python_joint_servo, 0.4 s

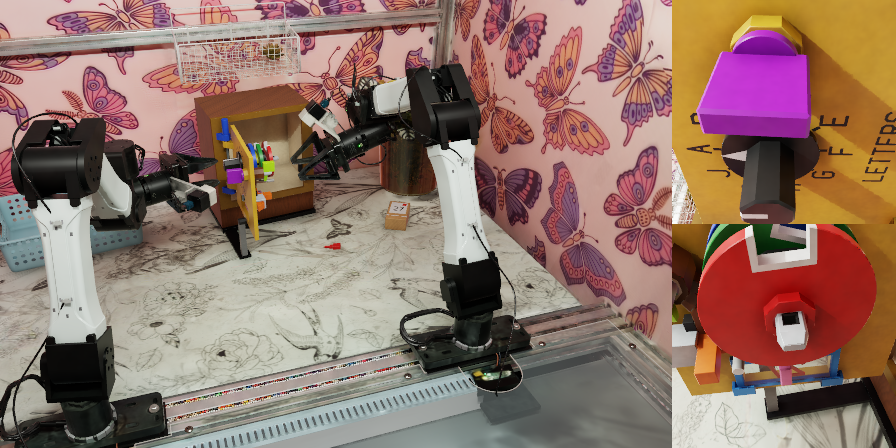R joints 4 118 93 -50 -67 -70, 416 -121 187, 4 94 -35, 100 -6 -4, 81. L joints -14 109 53 54 58 92, 410 61 203, 33 -94 -1, -2 1 -100, 42. Camera -685 148 715, 82 -26 -51, -30 -95 0
right.servo_j([0.066, 2.058, 1.623, -0.865, -1.176, -1.227])
right.gripper.move(0.081)
left.servo_j([-0.240, 1.910, 0.924, 0.936, 1.008, 1.601])
left.gripper.move(0.042)

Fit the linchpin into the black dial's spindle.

right.servo_j([0.042, 1.897, 1.371, -0.772, -0.840, -1.140])
right.gripper.move(0.074)
left.servo_j([-0.242, 1.888, 0.903, 0.962, 1.015, 1.598])
